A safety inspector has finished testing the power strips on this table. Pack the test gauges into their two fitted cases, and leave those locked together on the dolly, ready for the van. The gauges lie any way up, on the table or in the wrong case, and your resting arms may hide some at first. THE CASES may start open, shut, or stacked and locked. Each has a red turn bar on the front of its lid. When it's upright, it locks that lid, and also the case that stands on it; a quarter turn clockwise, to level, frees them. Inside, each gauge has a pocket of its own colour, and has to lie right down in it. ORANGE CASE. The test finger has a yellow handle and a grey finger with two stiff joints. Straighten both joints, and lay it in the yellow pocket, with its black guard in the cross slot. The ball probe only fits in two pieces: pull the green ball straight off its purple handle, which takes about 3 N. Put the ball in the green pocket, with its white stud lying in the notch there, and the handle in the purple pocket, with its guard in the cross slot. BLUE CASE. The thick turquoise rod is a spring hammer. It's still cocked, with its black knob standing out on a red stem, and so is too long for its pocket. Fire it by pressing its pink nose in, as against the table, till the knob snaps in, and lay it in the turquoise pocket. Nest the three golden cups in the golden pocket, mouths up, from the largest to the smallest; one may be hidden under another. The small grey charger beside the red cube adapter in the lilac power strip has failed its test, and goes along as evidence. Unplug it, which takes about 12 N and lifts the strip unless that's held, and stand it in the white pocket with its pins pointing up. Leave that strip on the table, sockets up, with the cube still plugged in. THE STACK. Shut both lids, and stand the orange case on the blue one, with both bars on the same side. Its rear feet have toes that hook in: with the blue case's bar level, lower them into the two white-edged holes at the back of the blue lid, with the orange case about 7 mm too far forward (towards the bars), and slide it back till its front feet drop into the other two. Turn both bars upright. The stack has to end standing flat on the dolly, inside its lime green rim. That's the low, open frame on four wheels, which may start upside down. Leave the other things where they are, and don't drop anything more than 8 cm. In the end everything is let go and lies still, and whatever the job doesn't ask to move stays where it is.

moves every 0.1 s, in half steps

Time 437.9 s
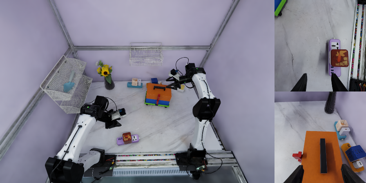C550 R554654403415550516514493599064 L471670331559580511520499402040

R525514465483500493500
R527518466483502493500
R529516471483502493500
R527514470485502494500
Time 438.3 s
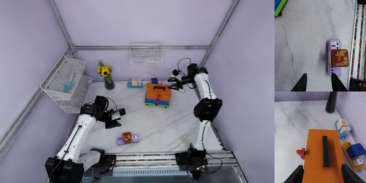C550 R557653401415550515513493599064 L471670331559580511520499402040

R523514470485502494500
R522512472485502494500
R522510472485502494500
R517516474483502495500
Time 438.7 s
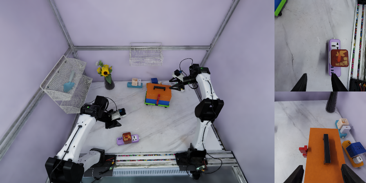C550 R559653399415550515513493599064 L471670331559580511520499402040

R514516477483502495500
R510516480485502494500
R509516482485502494500
R509516484485502494500
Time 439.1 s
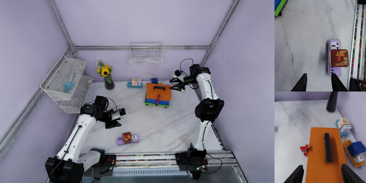C550 R559653399415550514513494599064 L471670331559580511520499402040

R509516484485502494500
R508514486487502495500
R507514492491502494500
R506512496494502493500
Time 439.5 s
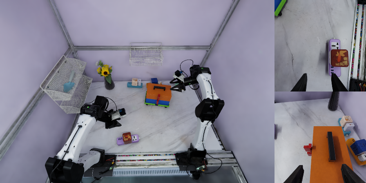C550 R560653397415552512514499599064 L471670331559580511520499402040

R504510500
R504508502
R502506501
hold
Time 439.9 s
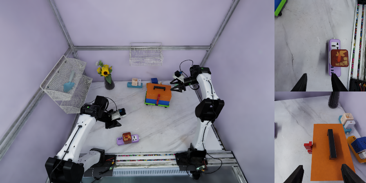C550 R560654397417554512514500599064 L471670331559580511520499402040

hold
hold
hold
hold
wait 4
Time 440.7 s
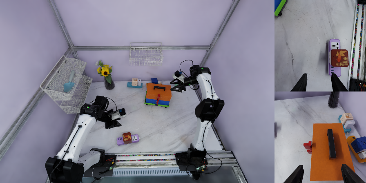C550 R560655397417554512514499599064 L471670331559580511520499402040

hold
hold
hold
hold
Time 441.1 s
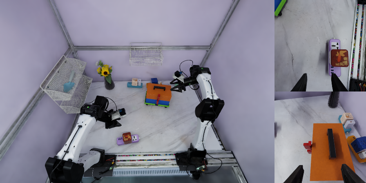C550 R560655397417554512514499599064 L471670331559580511520499402040

done
